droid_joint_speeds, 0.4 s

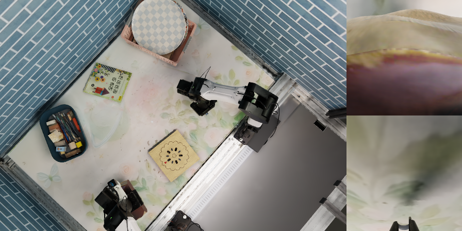R joints 13 101 58 -65 -12 24, 209 -222 36, -32 13 -94, -23 -97 -5, 11. L joints -3 84 59 -66 0 17, 238 292 99, -2 0 -100, -34 -94 0, 74. Camera 239 -26 1283, 6 -7 -100, -80 -60 0

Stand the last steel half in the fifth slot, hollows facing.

[0.00, -0.04, -0.02, 0.02, 0.00, 0.00, 0.91, 0.00, 0.00, 0.00, 0.00, 0.00, 0.00, 0.64]
